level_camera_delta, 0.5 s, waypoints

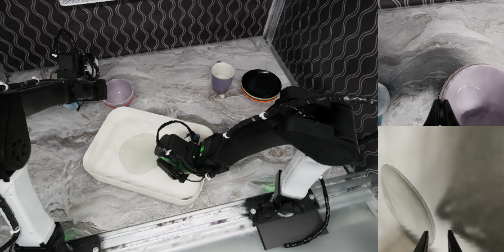R -79 694 314, -54 78 33, 67 63 -40, 24. L -307 642 571, 9 75 65, 99 -10 -2, 8. Camera 723, 0 84 55, 100 0 0

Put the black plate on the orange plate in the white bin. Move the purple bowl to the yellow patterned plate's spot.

R506454499502502507501 L500500500500500500492
